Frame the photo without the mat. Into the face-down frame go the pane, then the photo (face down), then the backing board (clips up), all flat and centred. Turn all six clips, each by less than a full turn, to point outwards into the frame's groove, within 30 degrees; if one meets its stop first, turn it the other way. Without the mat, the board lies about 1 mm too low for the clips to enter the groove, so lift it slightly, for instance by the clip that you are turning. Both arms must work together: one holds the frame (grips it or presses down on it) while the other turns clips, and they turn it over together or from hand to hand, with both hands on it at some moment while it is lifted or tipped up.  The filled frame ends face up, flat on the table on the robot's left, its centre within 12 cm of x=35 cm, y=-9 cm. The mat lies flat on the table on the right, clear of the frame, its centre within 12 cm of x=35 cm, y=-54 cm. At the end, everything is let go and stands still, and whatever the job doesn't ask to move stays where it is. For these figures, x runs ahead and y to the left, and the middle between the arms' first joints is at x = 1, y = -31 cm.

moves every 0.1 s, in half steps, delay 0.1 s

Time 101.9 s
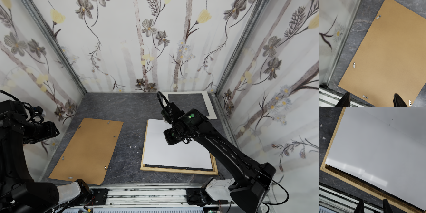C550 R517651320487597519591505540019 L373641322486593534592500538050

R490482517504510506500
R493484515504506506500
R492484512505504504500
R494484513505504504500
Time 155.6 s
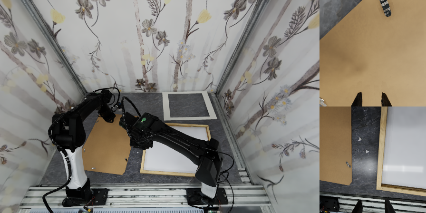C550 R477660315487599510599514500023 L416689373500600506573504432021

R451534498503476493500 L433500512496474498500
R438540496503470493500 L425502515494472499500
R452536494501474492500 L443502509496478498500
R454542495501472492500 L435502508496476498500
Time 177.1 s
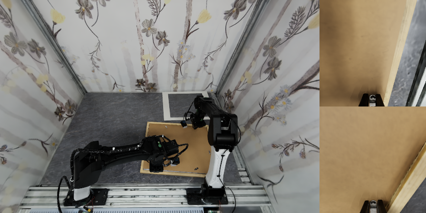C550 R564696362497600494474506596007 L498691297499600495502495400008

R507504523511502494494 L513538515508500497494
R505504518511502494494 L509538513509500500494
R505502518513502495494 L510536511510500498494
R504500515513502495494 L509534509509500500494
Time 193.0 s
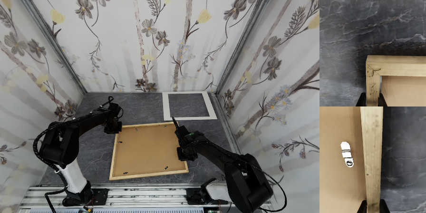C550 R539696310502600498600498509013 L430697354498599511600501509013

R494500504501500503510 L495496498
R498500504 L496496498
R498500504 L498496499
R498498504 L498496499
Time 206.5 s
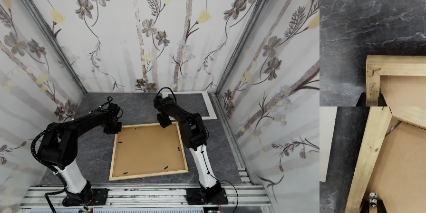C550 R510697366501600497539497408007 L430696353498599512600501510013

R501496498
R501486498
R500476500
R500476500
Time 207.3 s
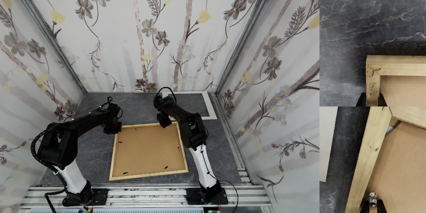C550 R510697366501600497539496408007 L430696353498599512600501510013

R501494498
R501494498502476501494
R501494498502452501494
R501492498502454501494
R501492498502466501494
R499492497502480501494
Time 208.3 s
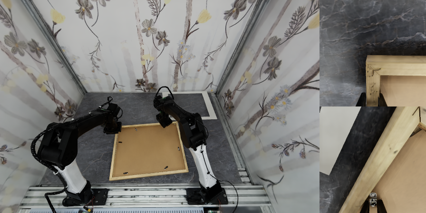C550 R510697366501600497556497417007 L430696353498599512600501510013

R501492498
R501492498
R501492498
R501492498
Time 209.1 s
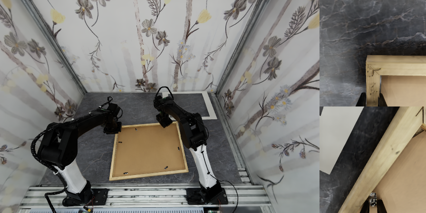C550 R510697366501600498558497418007 L430696353498599512600501510013

R501494498
R501494498
R499494497
R499494497
R501494498
R501494498
R500494500
R498494499
R500494500
R500496500
R500494500
R498492499
R500492500
R500492500
R499494502
R499496502
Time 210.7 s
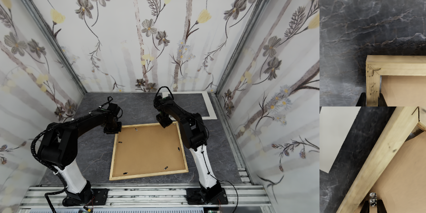C550 R510697366502600497558497418007 L430696353498599513600500510013

R498498504
hold
R498498504502480501494
R498498504502460501494
R499498502499442502494
R499498502499430502494
R498498504499426502494
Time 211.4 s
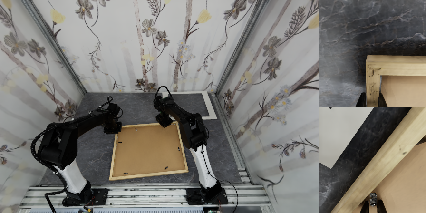C550 R510697366502600498569497428007 L430696353498599513600500510013

R498498504501424503494
R498498504501424503494
R498498504501422503494
R498498504501422503494
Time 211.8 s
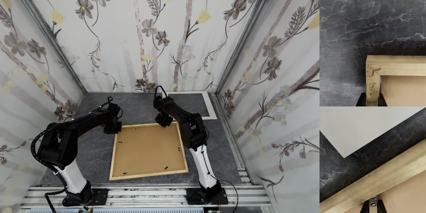C550 R510697365502600498589497455007 L430696353498599513600500510013

R498500504501422503494
R497500503501422503494
R497500503501422503494
R498500504501442503494
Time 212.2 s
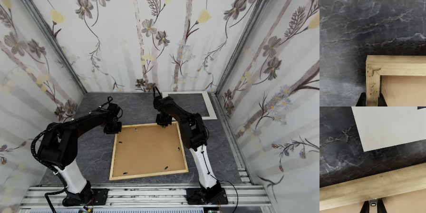C550 R510697365503600498599497488007 L430696353498599513600500510013

R498500504501462503494
R497500503501478503494
R497500503501486503494
R497500503501490503494
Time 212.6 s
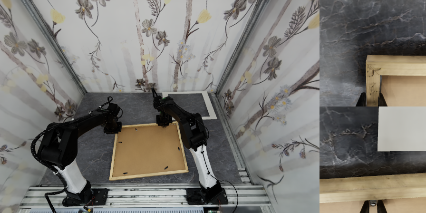C550 R510697365503600498600497505007 L430696353498599513600500510013

R498500504501494503494
R497500503
R497500503
R498500504
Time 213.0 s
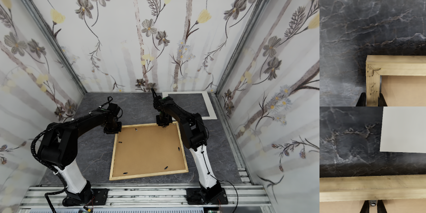C550 R510697365503600498600497509007 L430696353498599513600500510013

hold
hold
hold
hold
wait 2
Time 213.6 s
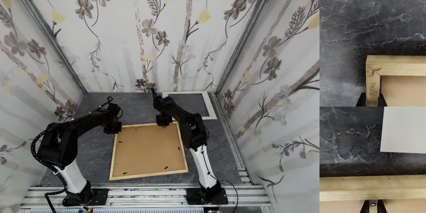C550 R510696365503600499600497509007 L430696353498599513600500510013

hold
hold
hold
hold
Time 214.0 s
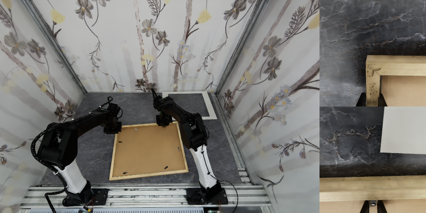C550 R510696366503600499600497509007 L430696353498599513600500510013

R499500502500500500514
R499500502500500500510
R499500502500500500507
R496502500
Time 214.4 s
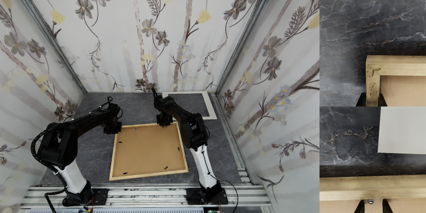C550 R511696366502600499600498508017 L430696353498599512600501510013

R492490499504498502500
R491478500505498502500
R493466501509498504500
R493462501509500504500
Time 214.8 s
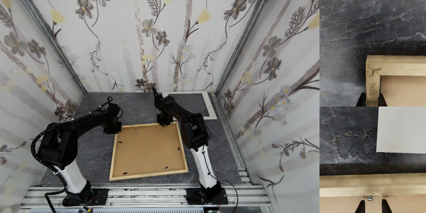C550 R511694366501600500600499508017 L430696353498599512600501510013

R511478472505500502500
R525496443
R533510432
R530508439
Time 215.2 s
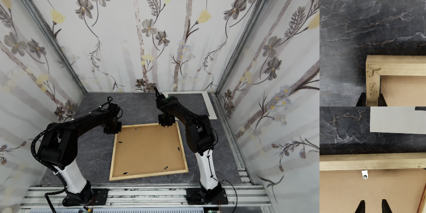C550 R514689360501600501600499508017 L430696353498599512600501510013

R526510446507500503500
R525512450507500503500
R526512446507500503500
R526512446507500503500
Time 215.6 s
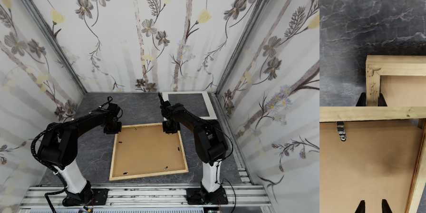C550 R520689347500600501600499508017 L430696353498599512600501510013

R526512446505502502500
R527512449
R525512454
R525516454
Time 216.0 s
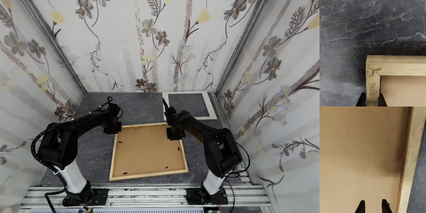C550 R526689337499600503600500508017 L430696353498599512600501510013

R521514463
R517516472
R514518480
R510522483
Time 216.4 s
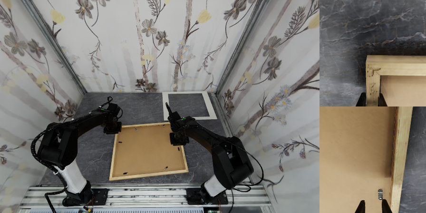C550 R530689330499600504600501508017 L430696353498599512600501510013

R508520486
R507518490
R507518490
R508518488
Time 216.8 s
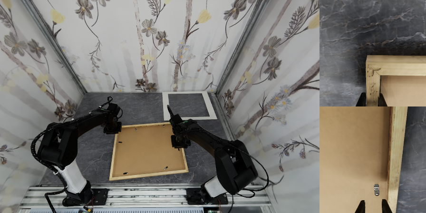C550 R531690327499600505600501508017 L430696353498599512600501510013

R508518488
R505516494
R503514499
R501514503
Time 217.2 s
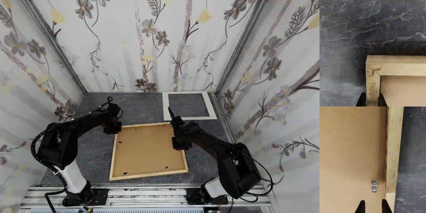C550 R532691324499600505600501507017 L430696353498599512600501510013

R499516502
R499514502
R500514500
R500514500
R500512500
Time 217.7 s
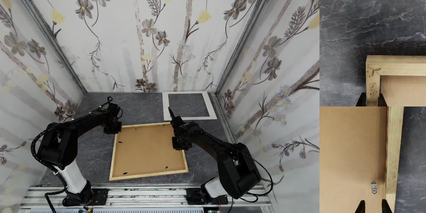C550 R532691325498600506600501507017 L430696353498599512600501510013

R500510500
R500508500
R501506498
hold
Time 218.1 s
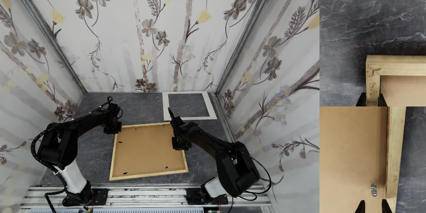C550 R532692325499600505600501507017 L430696353498599512600501510013

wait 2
R496500498503492499500
R492500499503482499500
R494506499499484497500
R495508498496486498500
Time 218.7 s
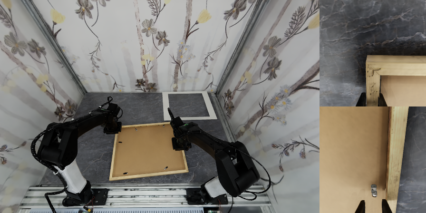C550 R532693325499600505600501508017 L430696353498599512600501510013

R496508498496490498500
R498508499496492498500
R498510499496494498500
R498508499496494498500
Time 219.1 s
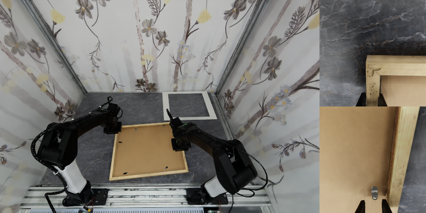C550 R532695324500600502599500512017 L430696353498599512600501510013

R497504501
hold
R501496503
R503496503
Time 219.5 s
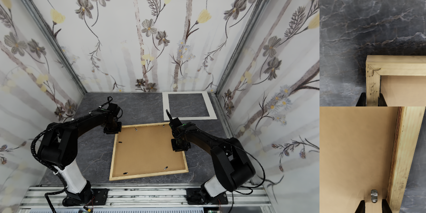C550 R532696324501600500599499513017 L430696353498599512600501510013

R505496504
R505496502
R506502501499496497500
R507508499497498497500
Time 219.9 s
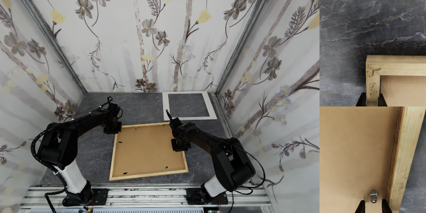C550 R533696324501600500599499514017 L430696353498599512600501510013

R506512496495498498500
R507516494493498497500
R505516494493498497500
R506518492491496496500
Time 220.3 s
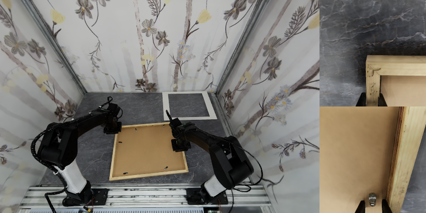C550 R533697323502600499599498514017 L430696353498599512600501510013

R500500500500500500500
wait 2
R500496500
R500494500
R500492500
R501490498
R501488498
R501490498
R500488500500500500495
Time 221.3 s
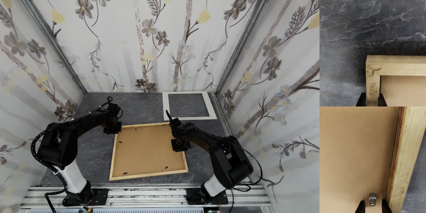C550 R533697323502600498599498514017 L430696353498599512600501510013

R500488500500500500495
R500488500500500500493
R499488502
R498488504502500501491
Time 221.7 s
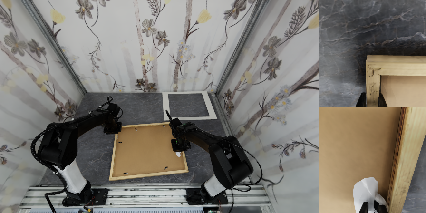C550 R533697323501600498599499514009 L430696353498599512600501510013

R498490504502500501492
R497490503502500501493
R497492503
R498494504
